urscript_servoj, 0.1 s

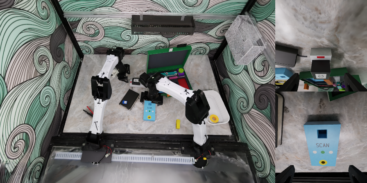R joints 45 117 99 -74 -6 51, 255 -16 96, -9 6 -99, -10 -99 -5, 92. L joints -11 146 142 -84 22 -96, 473 148 80, -4 -37 -93, 100 -10 -1, 74. Camera -159 45 956, 50 3 -86, 3 -100 -1
servoj([0.7930, 2.0413, 1.7278, -1.2847, -0.1100, 0.8932]) # right
rq_move(1) # right
servoj([-0.1862, 2.5474, 2.4713, -1.4696, 0.3850, -1.6719]) # left
rq_move(51) # left

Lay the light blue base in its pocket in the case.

servoj([0.8169, 2.0869, 1.6847, -1.2556, -0.0994, 0.8838]) # right
rq_move(0) # right
rq_move(49) # left
